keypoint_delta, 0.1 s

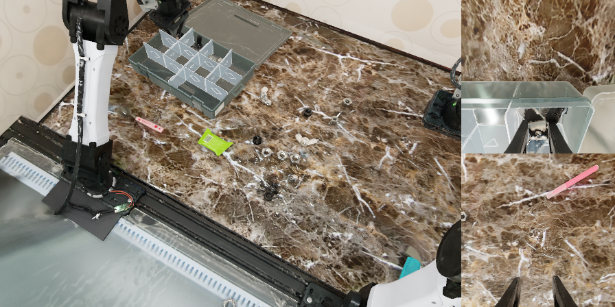R 427 548 347, 20 91 36, 88 0 -47, 31. L -162 647 719, -2 100 7, 58 -4 82, 19. Camera 696, 0 89 45, 100 0 0

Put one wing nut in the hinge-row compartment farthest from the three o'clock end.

R500500500504500498496500502 L501495501495500495509500516
